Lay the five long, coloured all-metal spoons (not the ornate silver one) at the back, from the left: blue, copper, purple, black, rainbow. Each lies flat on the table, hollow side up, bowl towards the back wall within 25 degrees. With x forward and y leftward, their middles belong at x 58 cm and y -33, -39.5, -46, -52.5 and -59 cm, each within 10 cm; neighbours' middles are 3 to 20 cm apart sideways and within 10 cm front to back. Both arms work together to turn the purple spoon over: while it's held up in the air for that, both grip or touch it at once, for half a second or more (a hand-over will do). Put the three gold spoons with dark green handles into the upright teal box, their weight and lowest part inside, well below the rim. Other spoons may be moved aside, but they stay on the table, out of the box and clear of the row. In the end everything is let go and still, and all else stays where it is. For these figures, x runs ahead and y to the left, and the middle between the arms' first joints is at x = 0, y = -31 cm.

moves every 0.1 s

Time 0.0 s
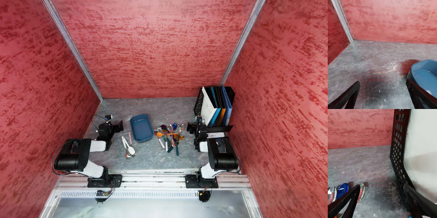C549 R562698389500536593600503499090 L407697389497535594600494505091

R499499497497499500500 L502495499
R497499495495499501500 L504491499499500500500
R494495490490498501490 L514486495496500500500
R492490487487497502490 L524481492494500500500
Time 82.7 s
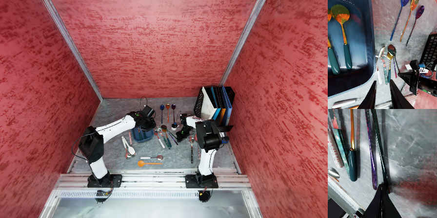C549 R530722359469593479574538556000 L482692373531591529586460531025

R513455512505503498514 L528505506496488501495
R510433512505505500506 L537509508494482502500
R513426519511512500506 L545515510491476503500
R518428525515519500500 L546520511489472505500
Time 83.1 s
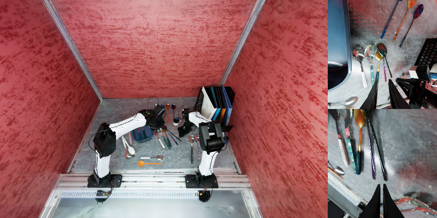C549 R534712364472595484577532556005 L497694376530591529582460542020

R525445530519528500510 L538528510489472506495
R529460537521535500507 L529534507489473507495
R531468545525538500512 L512537501490478508500
R532470551528540500508 L503536500492483508500
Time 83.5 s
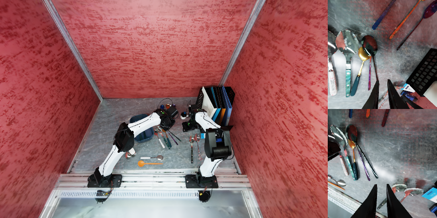C549 R542702372474596507590522537018 L514702381523594527570465562016

R531469554529538500510 L494529497494488508500
R530466554530537500507 L492522498496492507500
R523467545526529500506 L492515498498495505500
R517468535522522501500 L492512498499497504500
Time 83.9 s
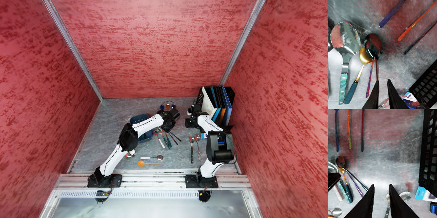C549 R550701385486593534599512507030 L514709381518595524565470570016

R511469525517514502500 L493510498500498504500
R508470518513509502500 L492510497499498505500
R506471513511506502500 L492509497499499505500
R505472511510504502500 L492509497499499505500
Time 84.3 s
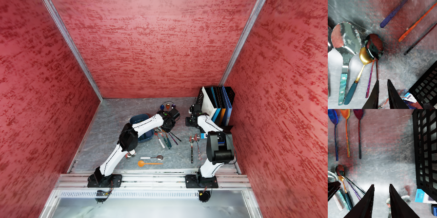C549 R551701388489591539599512501030 L514710381517595524565470570016

R504472510510503502500 L492508497499499505500
R504472509510503502500 L492509497499499505500
R503475509509503502500 L494508497499499504500
R501482507506502501500 L495507497499499503500
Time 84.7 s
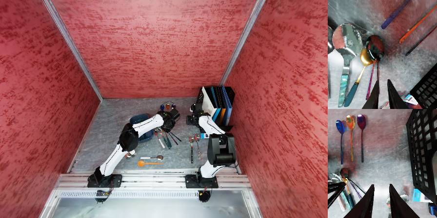C549 R552696389489589545599513500030 L514710381516596525565471570016

R500492504503501501500 L496505498
R499497503 L496503498
R499498502 L497503498
R500498502 L498502499
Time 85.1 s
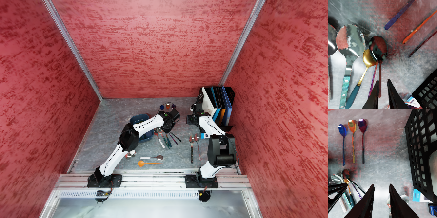C549 R552694390489587547599514499030 L513712380514596524565473571016

hold
hold
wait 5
L503505499500502500500
L505510498500503500500
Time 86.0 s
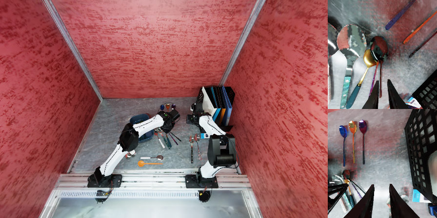C549 R552694390489587548599514499030 L512712380513596524565473571016

L507515498500504500500
L509519496500505500500
L508519496500505500500
L508517497500505500500
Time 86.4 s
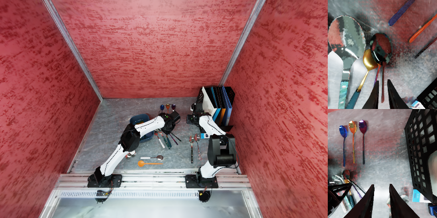C549 R552694390489587548599514499030 L513716379512597523567475570016

L507513499500504499500
L506510500500503499500
L505509500500503499500
L504508499500503499500
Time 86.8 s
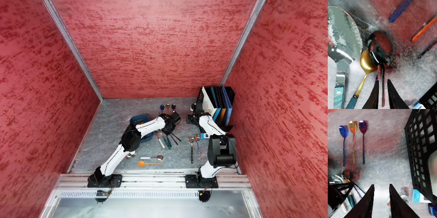C549 R552694390489587548599514499030 L514719380513597523567475570016

L504508499500503499500
L504508499
L504506499
L504505499
